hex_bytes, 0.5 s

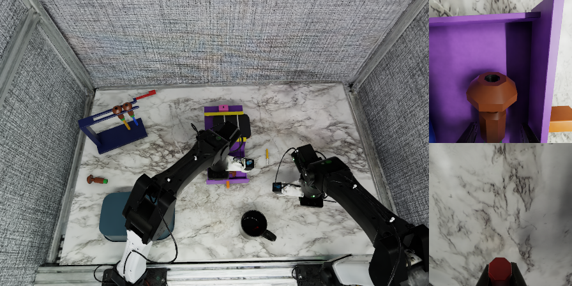R 307 848 212, 17 99 -2, 15 -1 99, 15. L 20 865 304, 13 99 -1, -3 -1 -100, 40. Camera 914, 0 90 44, 100 0 0

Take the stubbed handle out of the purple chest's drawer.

800800800800800800FFF7FF801812800800800907
